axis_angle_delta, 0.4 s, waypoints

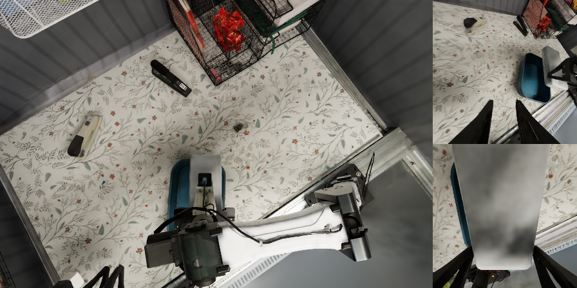R 173 67 145, 12 -5 -99, -55 -83 -2, 87. L 187 313 189, 58 -47 -66, -35 -88 32, 35. Camera 231 -6 774, 13 -9 -99, -55 -84 0

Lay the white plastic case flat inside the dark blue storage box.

right position: -1.1 5.1 -2.5; rotation: -0.71 -0.17 -0.68 4.1; gripper: 7.3
left position: 0.0 0.0 0.0; rotation: 0.61 -0.03 -0.80 0.6; gripper: 3.6
